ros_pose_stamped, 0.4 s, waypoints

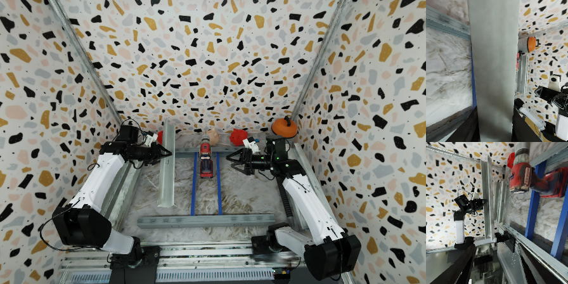R 252 -129 320, 33 89 -32, 4 -35 -94, 68. L 342 151 276, 31 -72 -62, -2 -66 75, 35. Camera -144 -22 891, 67 -5 -74, -9 -100 -1
right_pose: {position: {x: 0.2516, y: -0.1295, z: 0.3197}, orientation: {x: -0.809, y: 0.079, z: -0.149, w: 0.564}}
right_gripper: {position: 0.0682}
left_pose: {position: {x: 0.3420, y: 0.1508, z: 0.2755}, orientation: {x: 0.899, y: 0.055, z: 0.146, w: 0.409}}
left_gripper: {position: 0.0354}

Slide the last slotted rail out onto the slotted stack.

right_pose: {position: {x: 0.2492, y: -0.1335, z: 0.3064}, orientation: {x: -0.820, y: 0.098, z: -0.125, w: 0.550}}
right_gripper: {position: 0.0684}
left_pose: {position: {x: 0.3248, y: 0.2348, z: 0.2425}, orientation: {x: 0.955, y: -0.009, z: 0.110, w: 0.277}}
left_gripper: {position: 0.0000}
